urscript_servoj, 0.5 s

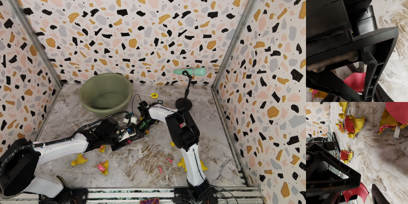R joints 32 124 87 -55 -59 -8, 256 26 75, -47 71 -52, 38 -37 -85, 48. L joints -42 83 43 -11 9 29, 253 41 79, 36 -53 -77, -92 -34 -20, 44. Camera -161 -72 876, 65 -4 -76, -2 -100 3
servoj([0.5647, 2.1653, 1.5189, -0.9558, -1.0297, -0.1373]) # right
rq_move(124) # right
servoj([-0.7284, 1.4571, 0.7575, -0.1942, 0.1534, 0.4975]) # left
rq_move(134) # left

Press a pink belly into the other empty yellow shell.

servoj([0.4943, 2.1621, 1.5825, -1.1500, -0.9500, -0.3428]) # right
rq_move(122) # right
servoj([-0.7241, 1.4443, 0.7442, -0.2247, 0.1462, 0.4931]) # left
rq_move(255) # left
